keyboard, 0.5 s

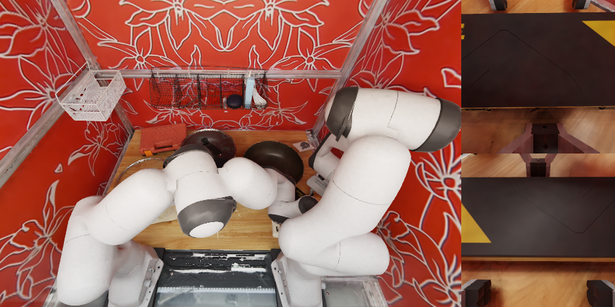R 428 857 386, -30 92 -24, -63 0 78, 78. L 320 855 298, 23 96 18, 62 0 -78, 0. Camera 876, 0 78 62, 100 0 0

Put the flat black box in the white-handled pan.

R> a10 r1 s9 L> d7 r1 w5 z2
